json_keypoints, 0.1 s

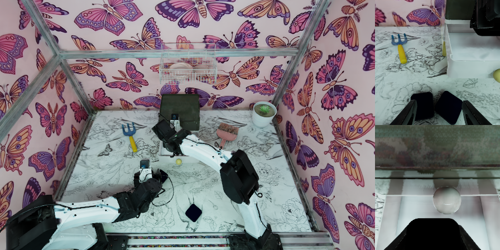R 419 12 159, 69 -2 -72, -2 -100 1, 56. L 263 121 127, 91 -3 -41, -3 -100 1, 57. Camera -119 -44 907, 64 0 -77, -1 -100 -1
{"right": {"points": [336.0, 14.8, 246.0, 419.5, 50.1, 158.8, 417.8, -25.6, 159.4]}, "left": {"points": [153.4, 124.1, 175.5, 261.9, 82.4, 126.8, 263.9, 159.3, 126.2]}}

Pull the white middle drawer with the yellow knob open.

{"right": {"points": [336.2, 15.3, 233.1, 420.0, 30.9, 146.9, 419.2, -3.9, 146.8]}, "left": {"points": [153.5, 123.9, 174.5, 262.0, 82.4, 125.4, 263.9, 159.8, 125.2]}}
